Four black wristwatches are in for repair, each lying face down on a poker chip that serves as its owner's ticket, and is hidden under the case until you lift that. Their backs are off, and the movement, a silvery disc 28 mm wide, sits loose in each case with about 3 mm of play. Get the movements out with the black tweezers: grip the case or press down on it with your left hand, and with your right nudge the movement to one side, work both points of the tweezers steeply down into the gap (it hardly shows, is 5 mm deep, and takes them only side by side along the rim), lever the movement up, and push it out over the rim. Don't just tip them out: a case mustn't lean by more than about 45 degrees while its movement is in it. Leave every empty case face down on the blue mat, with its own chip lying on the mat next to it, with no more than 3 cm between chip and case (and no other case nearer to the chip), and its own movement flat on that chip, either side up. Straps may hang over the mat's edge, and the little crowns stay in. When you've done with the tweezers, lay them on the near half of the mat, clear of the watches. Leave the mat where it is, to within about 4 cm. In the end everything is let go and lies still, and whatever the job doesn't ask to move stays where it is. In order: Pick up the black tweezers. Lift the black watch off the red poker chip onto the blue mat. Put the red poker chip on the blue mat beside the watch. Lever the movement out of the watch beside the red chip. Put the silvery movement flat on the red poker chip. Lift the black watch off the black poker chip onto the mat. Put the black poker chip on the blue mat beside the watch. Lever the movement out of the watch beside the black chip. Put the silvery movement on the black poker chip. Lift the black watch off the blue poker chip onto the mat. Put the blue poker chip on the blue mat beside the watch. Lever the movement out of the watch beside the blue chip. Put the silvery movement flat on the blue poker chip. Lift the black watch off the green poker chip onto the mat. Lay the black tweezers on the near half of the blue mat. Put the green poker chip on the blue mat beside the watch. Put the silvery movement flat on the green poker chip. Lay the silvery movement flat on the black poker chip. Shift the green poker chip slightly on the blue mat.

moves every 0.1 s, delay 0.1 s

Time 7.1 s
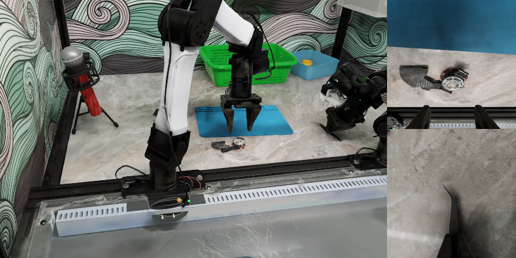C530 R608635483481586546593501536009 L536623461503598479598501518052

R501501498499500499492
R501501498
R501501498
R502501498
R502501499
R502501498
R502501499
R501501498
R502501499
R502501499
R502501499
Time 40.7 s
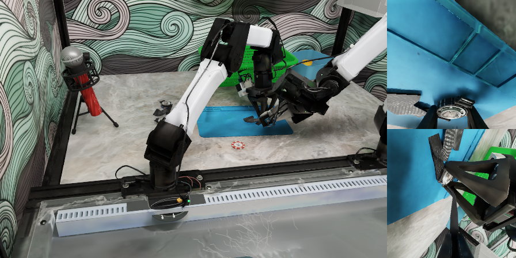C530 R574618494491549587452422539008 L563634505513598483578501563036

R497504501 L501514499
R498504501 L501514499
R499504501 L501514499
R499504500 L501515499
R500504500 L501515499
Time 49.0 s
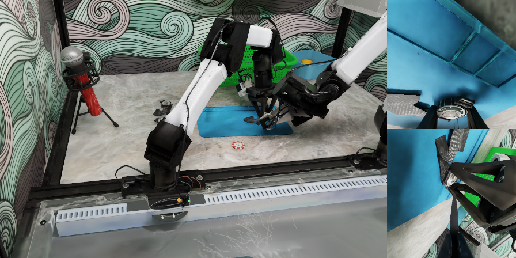C530 R574620494491548587452421538008 L563634505513598483578500563036

R498504502 L501515499
R497504501 L501515499
R497505501 L501515499
R497504501 L501515499
R498503501 L501514499
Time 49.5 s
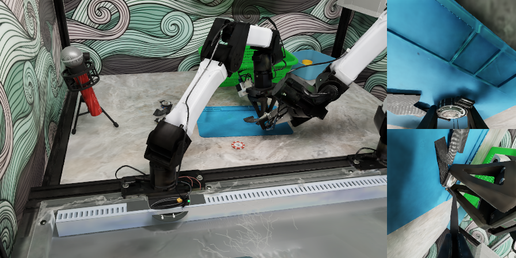C530 R574621494490548587452421538008 L563634505513598483578500563036

L501514499
L501514499
L501514499
L501514499
L500514499
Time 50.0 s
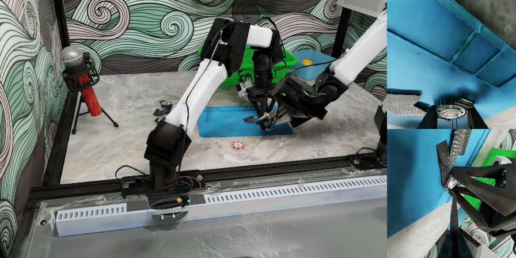C530 R574622495490549587452421539008 L563634505513598483578500563036

L501515499
L501515499
R502502499503500504493 L501515499
R503504498506500507493 L501514499
R504506497508500510493 L501514499
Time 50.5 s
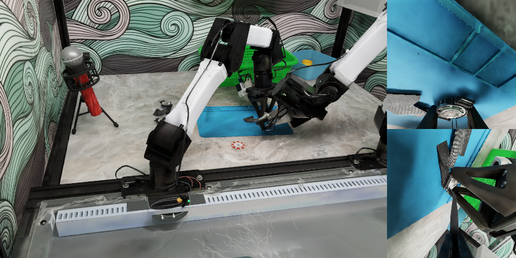C530 R574622495488546588454419537008 L563634505513598483578500563036

R504505498509500511493 L501514499
R503505498509500510493 L501515499
R502505498509500509493 L501515499
R502504499508500509493 L501515499
R502504499508500509493 L501515499
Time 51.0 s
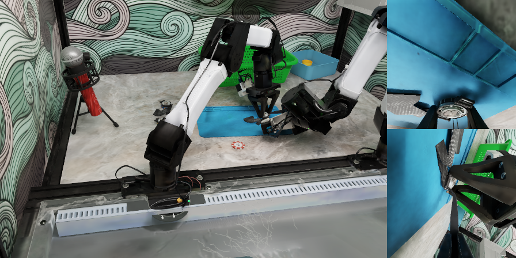C530 R575625494483534593466410527008 L563634505513598483578500563036

R500501500505500506493 L501515499
R498499501503500503493 L500515499
R497497502 L501515499
R497498502 L501515499
R496498503 L500515499
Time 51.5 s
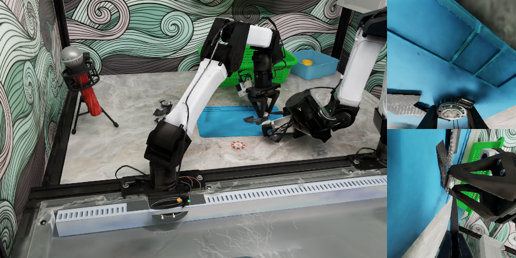C530 R576625493481530594469408523008 L563634505513598483578500563036

R495498504 L501515499
R494497504 L501515499
R494497504 L501515499
R494497504 L501515499
R494497503 L501515499
